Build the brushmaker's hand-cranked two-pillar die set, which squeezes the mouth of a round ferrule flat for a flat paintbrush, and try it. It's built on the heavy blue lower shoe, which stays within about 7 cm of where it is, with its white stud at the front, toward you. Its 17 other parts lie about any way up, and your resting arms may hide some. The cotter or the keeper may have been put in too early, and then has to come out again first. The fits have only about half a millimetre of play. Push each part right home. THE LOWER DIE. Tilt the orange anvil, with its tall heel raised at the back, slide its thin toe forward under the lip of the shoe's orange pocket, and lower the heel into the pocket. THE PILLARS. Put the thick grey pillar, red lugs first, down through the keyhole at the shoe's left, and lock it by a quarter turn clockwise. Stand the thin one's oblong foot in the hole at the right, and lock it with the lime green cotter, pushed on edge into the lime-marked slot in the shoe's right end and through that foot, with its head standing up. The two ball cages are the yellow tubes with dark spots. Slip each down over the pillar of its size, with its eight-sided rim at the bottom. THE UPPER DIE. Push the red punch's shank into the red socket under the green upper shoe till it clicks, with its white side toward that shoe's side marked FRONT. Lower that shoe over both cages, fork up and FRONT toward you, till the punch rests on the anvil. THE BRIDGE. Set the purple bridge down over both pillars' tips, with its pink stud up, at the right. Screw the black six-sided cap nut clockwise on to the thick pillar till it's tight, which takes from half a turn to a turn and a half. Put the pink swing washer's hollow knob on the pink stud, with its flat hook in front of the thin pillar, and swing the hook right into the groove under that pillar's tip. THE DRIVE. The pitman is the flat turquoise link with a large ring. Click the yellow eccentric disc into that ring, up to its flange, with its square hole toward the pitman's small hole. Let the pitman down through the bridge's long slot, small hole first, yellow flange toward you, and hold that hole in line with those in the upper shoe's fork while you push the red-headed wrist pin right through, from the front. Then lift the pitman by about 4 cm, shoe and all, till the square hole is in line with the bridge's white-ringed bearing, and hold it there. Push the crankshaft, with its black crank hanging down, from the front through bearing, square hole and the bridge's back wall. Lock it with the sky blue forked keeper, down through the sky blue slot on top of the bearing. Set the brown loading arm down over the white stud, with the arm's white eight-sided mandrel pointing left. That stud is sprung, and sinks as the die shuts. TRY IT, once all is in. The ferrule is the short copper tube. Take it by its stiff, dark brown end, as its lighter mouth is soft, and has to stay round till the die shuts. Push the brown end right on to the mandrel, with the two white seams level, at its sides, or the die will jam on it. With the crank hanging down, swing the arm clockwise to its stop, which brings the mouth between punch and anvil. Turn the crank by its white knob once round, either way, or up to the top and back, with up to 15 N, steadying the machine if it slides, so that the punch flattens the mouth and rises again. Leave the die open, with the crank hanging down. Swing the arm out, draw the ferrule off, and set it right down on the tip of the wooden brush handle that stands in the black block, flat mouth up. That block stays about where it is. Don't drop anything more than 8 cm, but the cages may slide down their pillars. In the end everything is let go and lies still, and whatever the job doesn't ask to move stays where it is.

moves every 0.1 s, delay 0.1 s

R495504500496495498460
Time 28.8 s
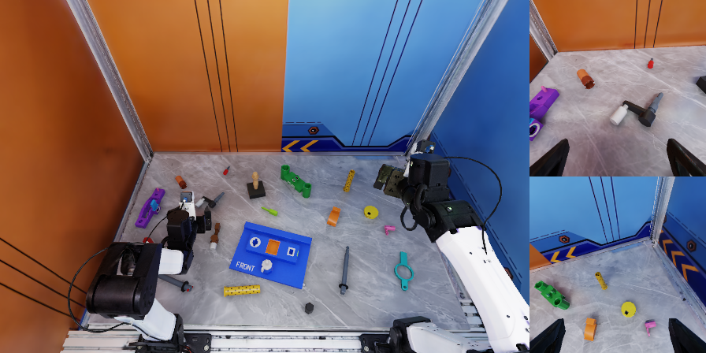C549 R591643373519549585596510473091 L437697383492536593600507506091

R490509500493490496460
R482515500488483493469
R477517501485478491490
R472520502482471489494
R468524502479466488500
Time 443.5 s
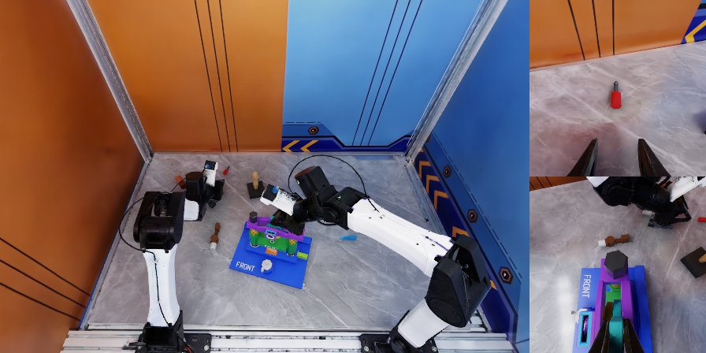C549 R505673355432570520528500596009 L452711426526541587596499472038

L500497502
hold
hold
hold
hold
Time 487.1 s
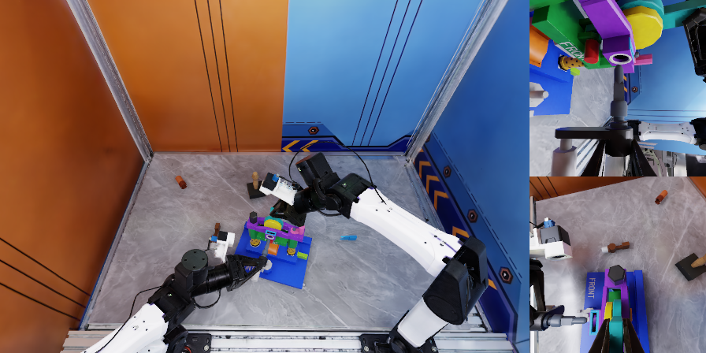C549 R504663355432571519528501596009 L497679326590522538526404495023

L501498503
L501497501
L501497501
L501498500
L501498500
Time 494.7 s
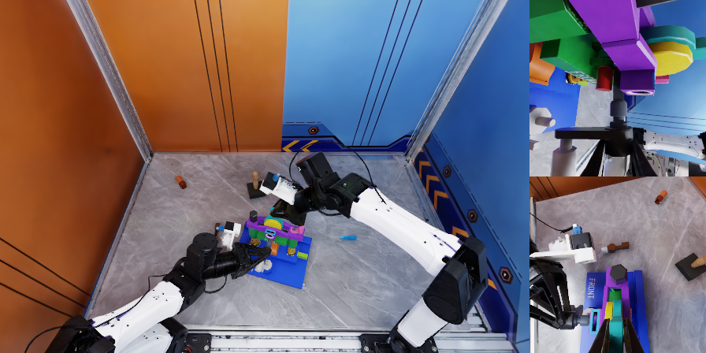C549 R504663355432570519528502596009 L500683335589528535530405500023

L499481508508496495490
L500482507508497495490
L501483507508497495490
L500484507508497495490
L499486506508497495490
L498486506508497495490
L497487506507498496490
L496486507507497496490
L495485507507497496490
L495483507507497496490
L495482508507497496490
L497480508508496496490
L498479507508496496490
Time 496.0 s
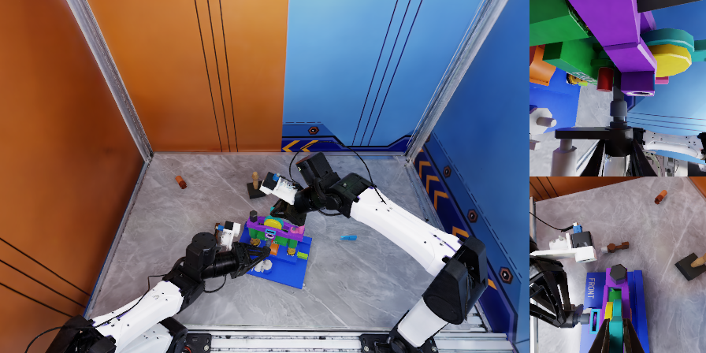C549 R505663355432571519528502596009 L500682335589528535530404501023

L499479507509496496490
L499479507509496495490
L500481507509496496490
L500483506508497496490
L500483506508497496490
L500483506508497496490
L500483506508497496490
L500483506508497496490
L500483506508497496490
L500483507508497496490
L500483506508497496490
L500483506508497496490
L501483508508498496490
L502484509507498496490
L503485510507499496490
L504485512507499496490
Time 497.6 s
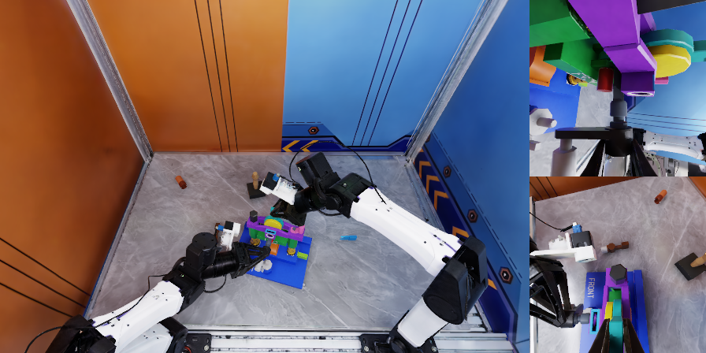C549 R505663355432571519528502596009 L500683335589528536530405501023

L504485511507499496490
L503484510506499496490
L500500500500500500490
hold
hold
hold
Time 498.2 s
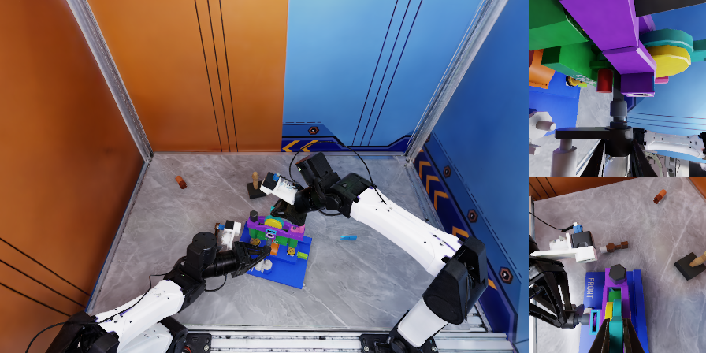C549 R505663355432571519529501596009 L500683335589527535530405499023

L499497498501499499490
L499494496502499498490
L498492494503498497490
L497490492504498496490
L497487490505499495490
L499485487506501494490
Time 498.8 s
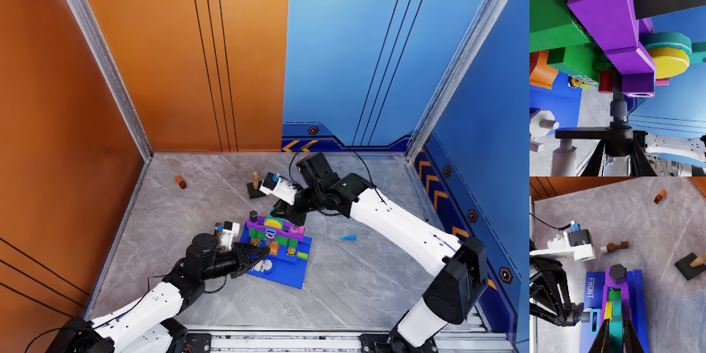C549 R505663355432571519528501596009 L499683335588528538531405500023

L502485487505503494490
L504485488505505494490
L505485489505506494490
L506485489505506494490
L506485489505506494490
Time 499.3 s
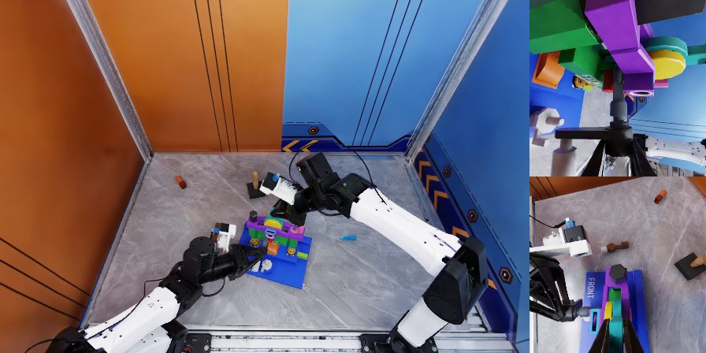C549 R505663355432571519528501596009 L497683335586529542531405500023

L506485489505506494490
L506485490506506494490
L506486491506506494490
L506486493506506495490
L506486495506506495490
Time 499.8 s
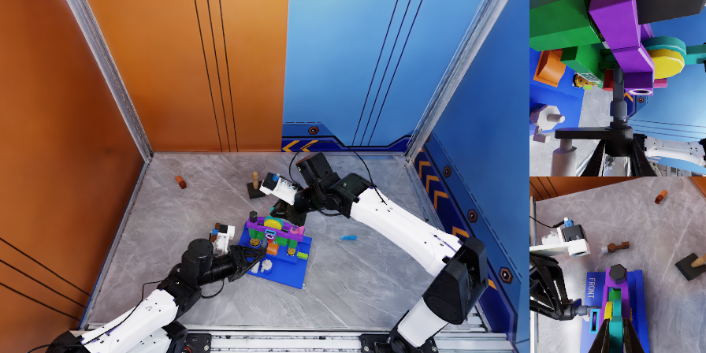C549 R505663355432571519528502596009 L497683334586528542530405501023

L506486495506506495490
L506486496506505495490
L506485496506505496490
L506485497506505496490
L506485494506506496490
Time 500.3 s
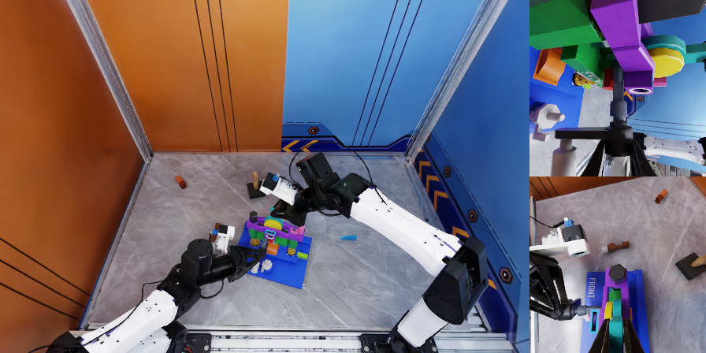C549 R505663355432571519528502596009 L497683334587528542530405501023

L506484491506506496490
L505484488506507496490
L505484489506507496490
L506485496506505496490
L507486504506503496490
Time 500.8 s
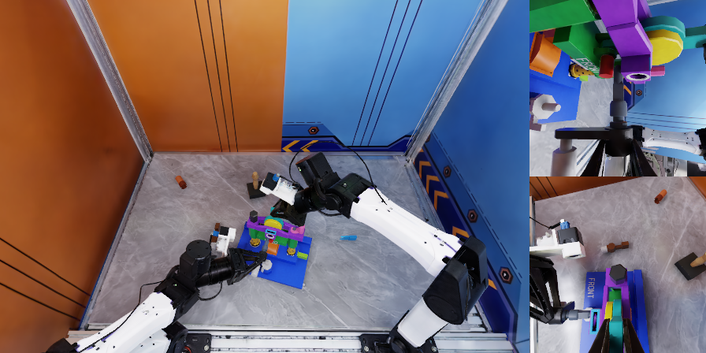C549 R505663355432571519528501596009 L497682331589527537529404500023

L506486506506502497490
L505485507507501497490
L503486508507499497490
L503486509507498497490
L503486509507498497490
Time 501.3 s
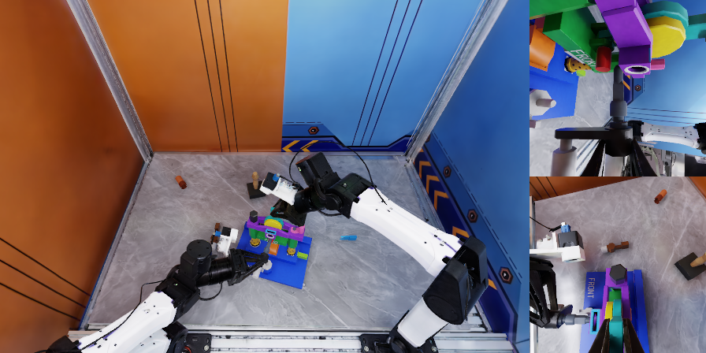C549 R505663355432571519528501596009 L498682329591526534528404500023

L503486509507498497490
L502486509507498497490
L502486509507498498490
L502485509506498498490
L501485509506498497490
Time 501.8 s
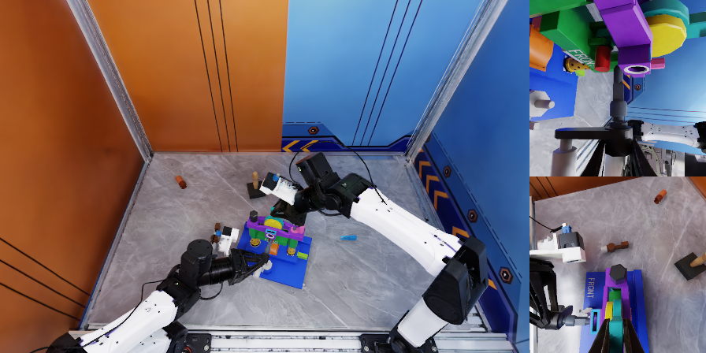C549 R505663355432571519528501596009 L499682330591526533528404499023

L501485508506498497490
L500486508506497497490
L500486507506497497490
L499486506506497497490
L499485504506496497490
L500485507506496497490
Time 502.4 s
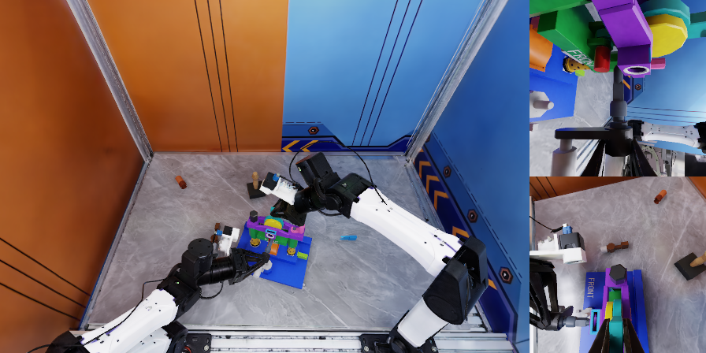C549 R505663355432571519528501596009 L499682330591526533528404499023

L500486510506496497490
L500485511505497496490
L500485510506497496490
L501485508506497496490
L500486508506497496490
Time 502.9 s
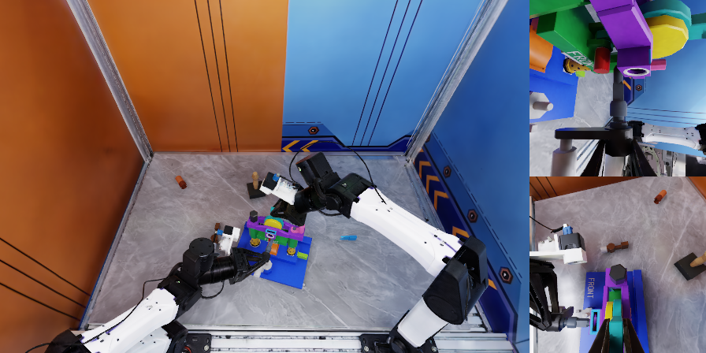C549 R505663355432571519528501596009 L499682330590527533529404500023

L500486508506497496490
L500486508506497496490
L500486508506497496490
L500486507506497496490
L501485506506498496490
L500490504504498497490
L499495500502499499490
L499498498501499499490
L498501496499499500490
L497502493
L496503490
L495504487499499501490
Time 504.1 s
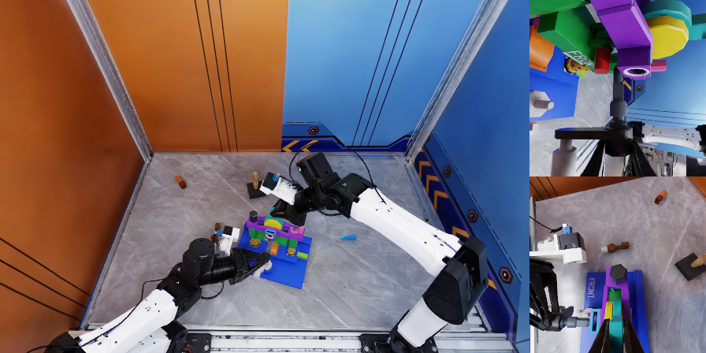C549 R504663355432571519528502596009 L499682330590528534530404500023

L495505486
L493507485502499502490
L492508486504498504490
L493508485508498506490
L491531483501497513490
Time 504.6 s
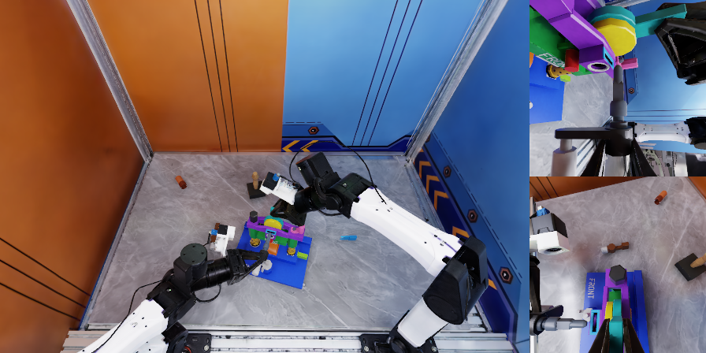C549 R505663355432570519528502596009 L498669327590516540523404485023

L493558485488498517490
L494576491479498520490
L495585495474499521490
L495587493473500521490
L496587492473500520490
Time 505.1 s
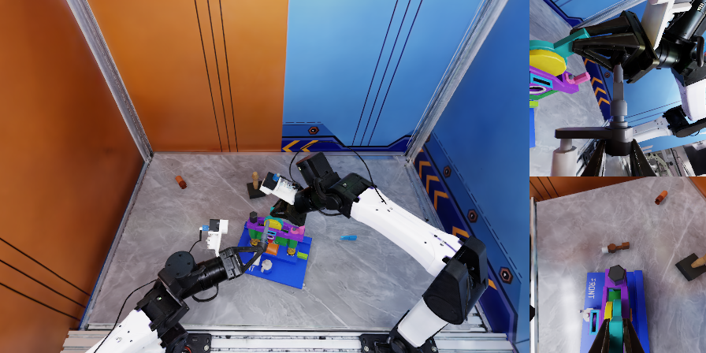C549 R504663355431570519528502596009 L497657325590501544518407467023

L496587492472500520490
L496586492473501520490
L495584492473501519490
L494577492475501518490
L496556491480502513490
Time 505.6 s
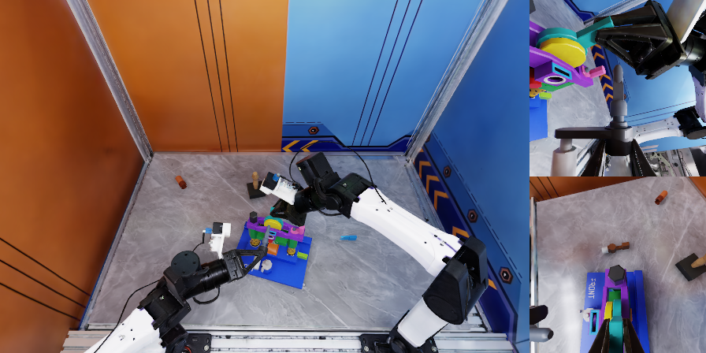C549 R504663355431570519528502596009 L497665325589511544524407474023

L498537495485502509490
L500523498489502506490
L500518501491501505490
L499515503493501505490
L499511504494500504490
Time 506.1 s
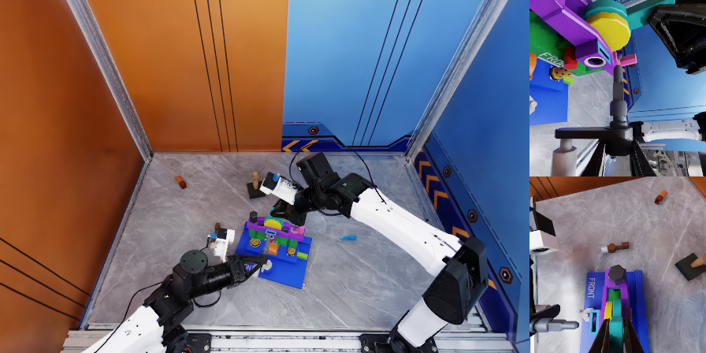C549 R505663355432570519528502596009 L498674325588522541530406484023

L499509505495500504490
L499507503496501503490
L499504501497501502490
L499501499497501502490
L500502497497501502490
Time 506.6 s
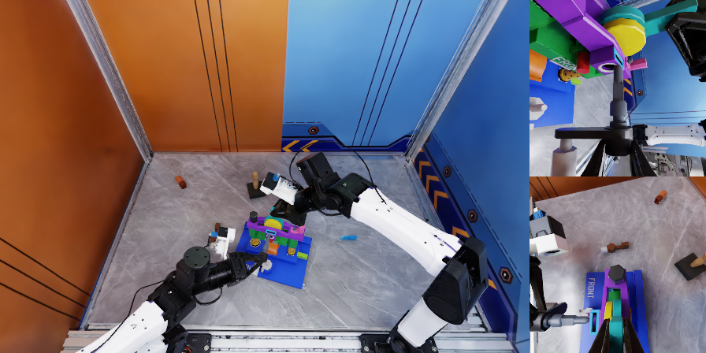C549 R505663355432571519528502596009 L498677328588524542532406487023

L499503497497501503490
L499504497497501503490
L499505498496501503490
L499508497496501503490
L499509498496501503490
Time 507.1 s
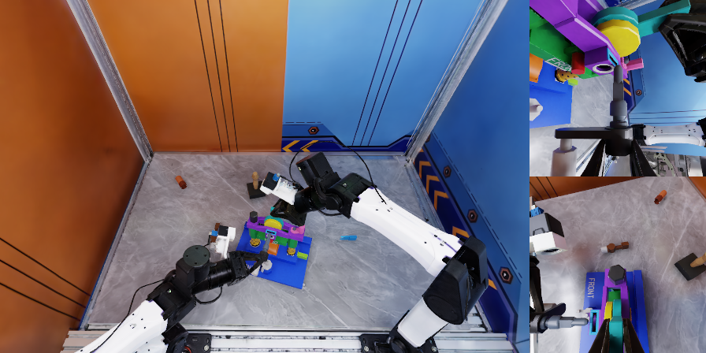C549 R505663355432571519528501596009 L498675328588524541532406487023

L499507498498500502490
L499504499
hold
hold
hold
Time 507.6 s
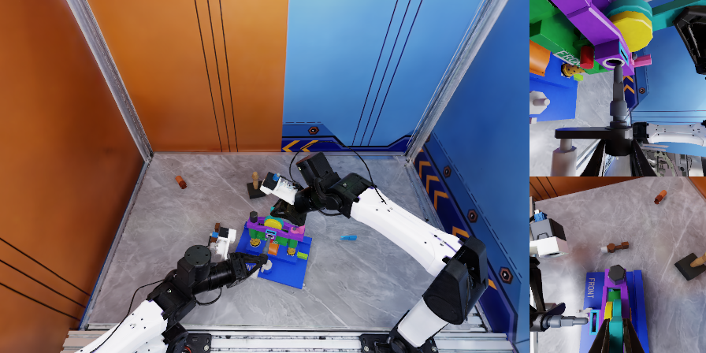C549 R505663355432571519528501596009 L498678327587528540534406490023

hold
L501501502500500501490
L501501504499501501490
L502499506
L502496507499501500490
L503494506
L503493506
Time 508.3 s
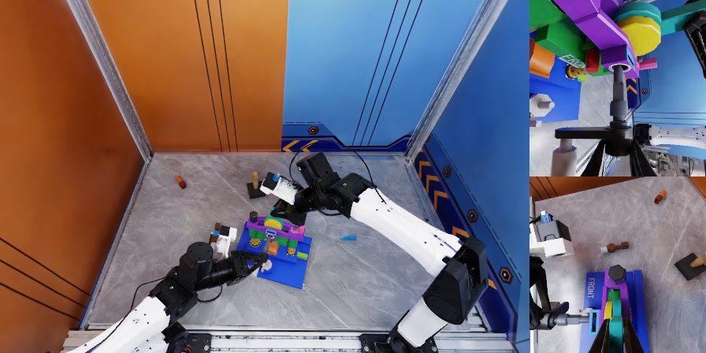C549 R505663355432571519528501596009 L498679329587530539536407492023

L503494506
L503495506
L503495506
L503495506
L503496507
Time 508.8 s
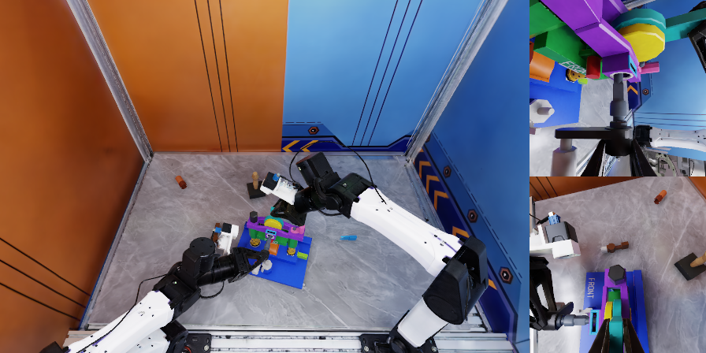C549 R505663355432571519528501596009 L499679331587531539536407492023

L502497507501500499490
L502497505
L501497503
L500497502
L500497502
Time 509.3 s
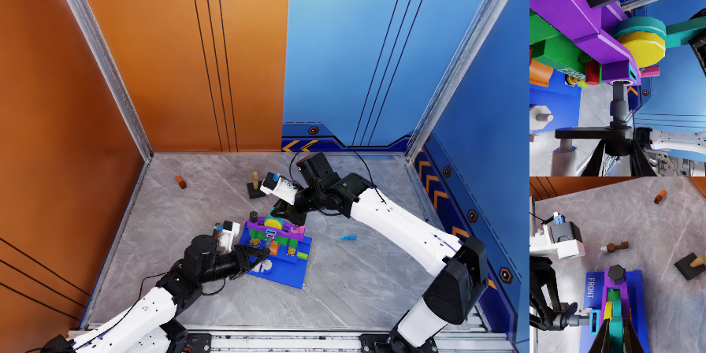C549 R505663355432571519528501596009 L499679332587531539536407492023

L500497502
L500497501
L501497501
L501497501
L500497501
L500497501
L500498501
L501498500
L501498500
hold
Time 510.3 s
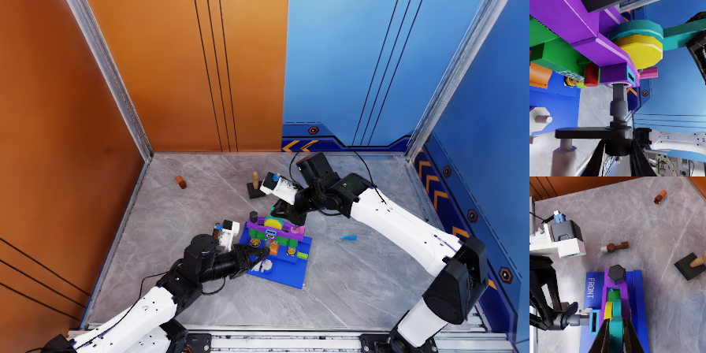C549 R505663355432571519528501596009 L499679333587530539536407492023

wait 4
L501499502
L502498503
L503497505500500499490
L503496505500501498490
L502496506500501496490
L503494505500501495490
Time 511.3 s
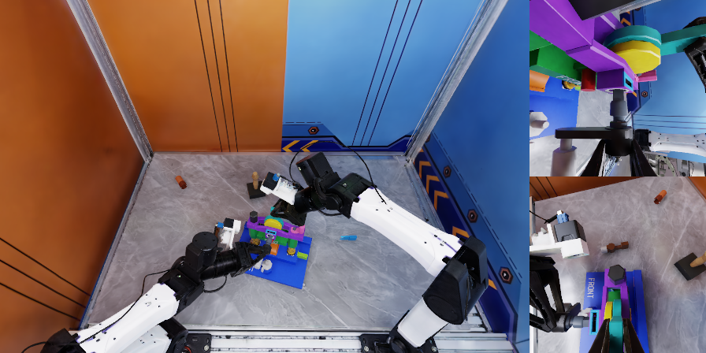C549 R505663355432571519528501596009 L500678334587530539536407492023

L503495505500501494490
L503495504500501494490
L502498504499501495490
L501500503499501495490
L500501502499501496490
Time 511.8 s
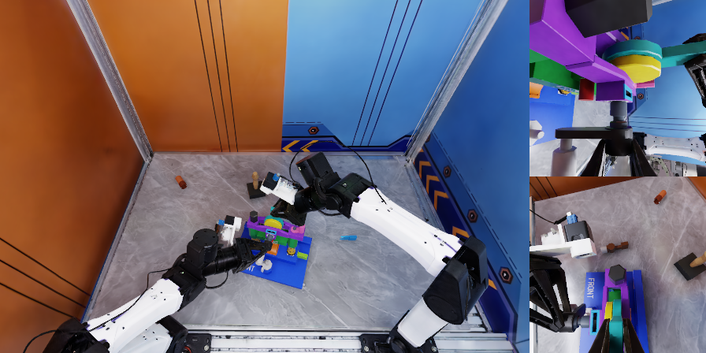C549 R505663355432571519529501596009 L501678337588527539532405494023

hold
hold
hold
hold
L501495500501500493490
L501489500502500488490
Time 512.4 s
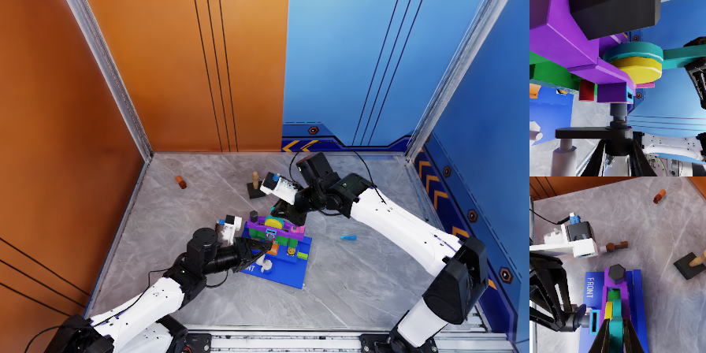C549 R505663355432571520529501596009 L501678337589526538530405495023

L501489500501500486490
L501488500501500485490
L501488500501500485490
L500489500501500486490
L500489500501500487490
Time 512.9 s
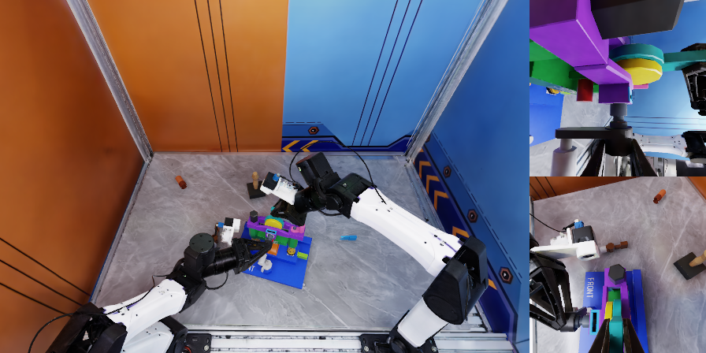C549 R505663355432571520529501596009 L501678337591516538518402497023

L500490500500500488490
L500490500500500489490
L500491500500500490490
L499492500501499491490
L499492500501499491490
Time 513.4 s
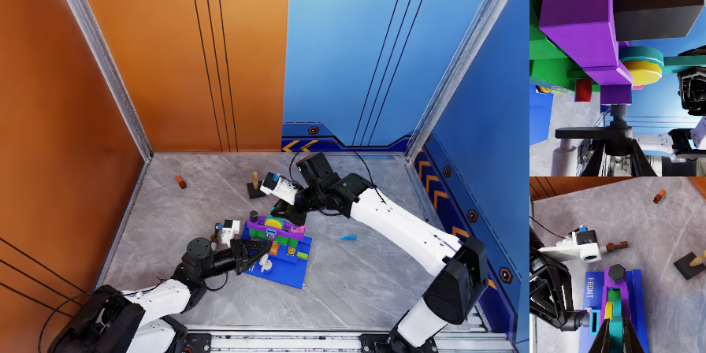C549 R505663355432571520529501596009 L501678338593508537508400500023

L499493499501499492490
L499493499501499492490
L499496498500499494490
L499499498499500495490
L498499497499500496490
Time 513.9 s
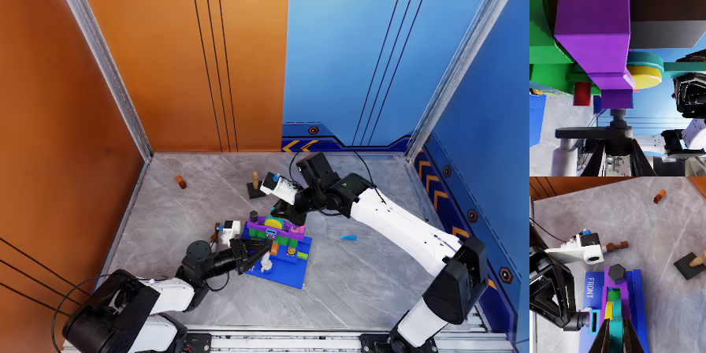C549 R505663355432571520529501596009 L501678338593502537502400502023

L499499497
L498499497
L498499497
L498499497
L498499497
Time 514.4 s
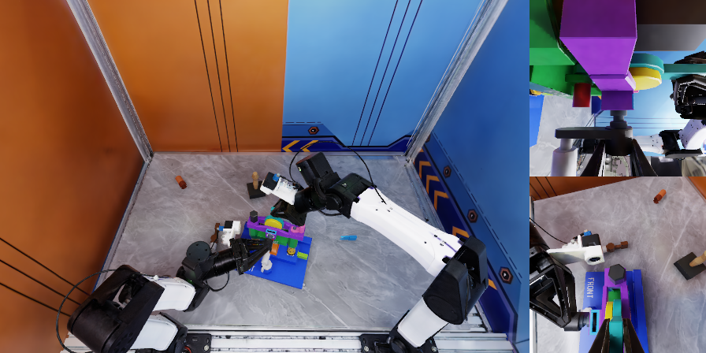C549 R505663355432571519529501596009 L501678339593501537500400502023

L498499497
L499499498
hold
hold
hold
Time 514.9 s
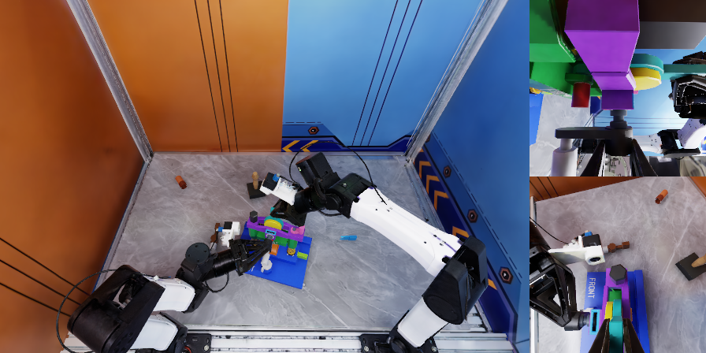C549 R505663355432571519528502596009 L501678338593500538499400503023

R500500502 L500499499502501500490
R500501502 L500500499502502500490
R500501502 L500500501
L501500502
R500501502 L502500504
R501501502 L502499506
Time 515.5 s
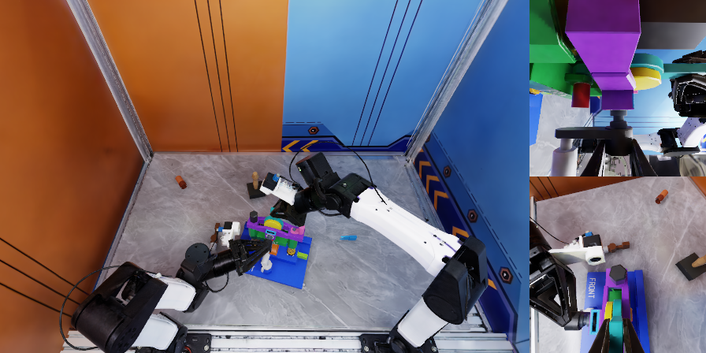C549 R505663355432571518528502596009 L501679338593499537498400502023

L503499507
L504499509
L504499512500500501490
L503499514500499501490
L503499512
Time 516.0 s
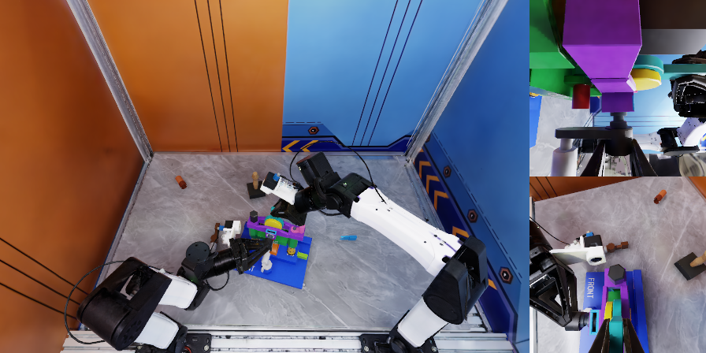C549 R505663355432571519529502596009 L501679339593499536498400501023

L502499513500498501490
L502498515500497501490
L501498518500495501490
L500498521500494502490
L500497524501493502490
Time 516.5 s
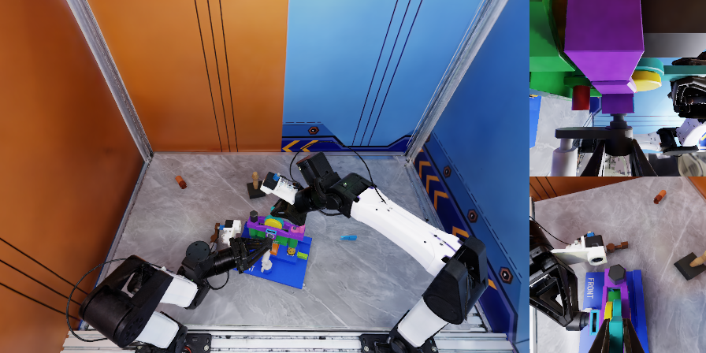C549 R505663355432570519529502596009 L501679339593498536498400502023

L500497524501493502490
R500500500 L500500500500500500490
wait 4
L501505504499497504490
L501510506498495507490
L499510508498495509490
L497510509498495510490
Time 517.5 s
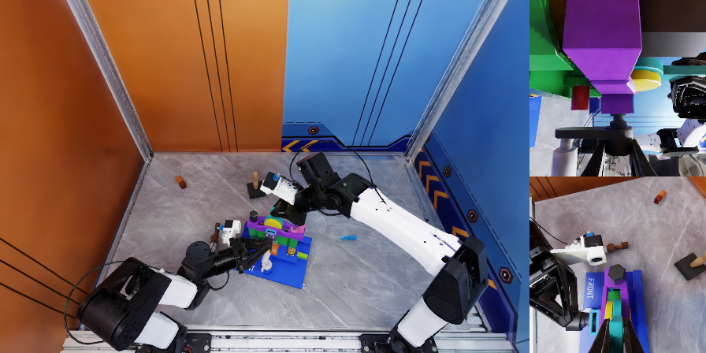C549 R505663355432570519528502596009 L501679339593499537499400502023

L497509511499495511490
L498507511499495512490
L499505510501495512490
L500504509501495511490
L501499509503496508490
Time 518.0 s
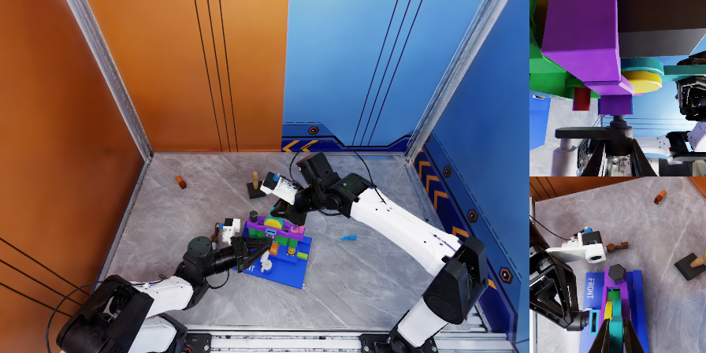C549 R505663355432570519528502596009 L501678340592507538507400500023

L502495509504496506490
L501492509504496500490
L500489509504497495490
L499490509503497492490
L497490508503497490490
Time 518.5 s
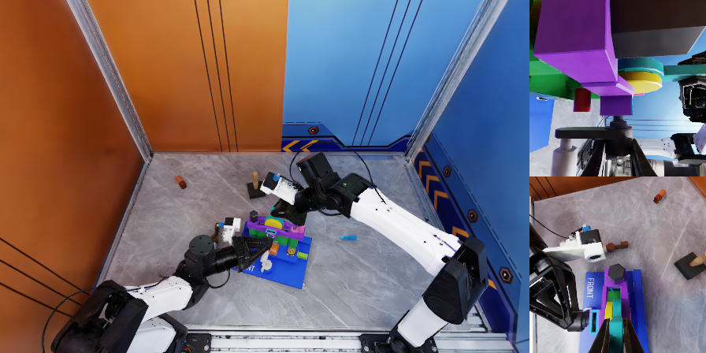C549 R505663355432571519529502596009 L501679340592508539509400500023

L496491505502498490490
L494492504501498491490
L494492505500498492490
L494493505500497492490
L495493506500497493490
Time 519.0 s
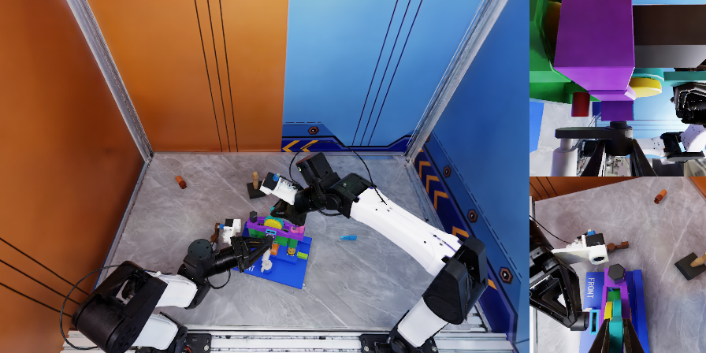C549 R505663355432571519528502596009 L501679341592501538501400502023

L495493506500496494490
L497496506499496496490
L498499506499496498490
L499501506500496501490
L500503505501496503490
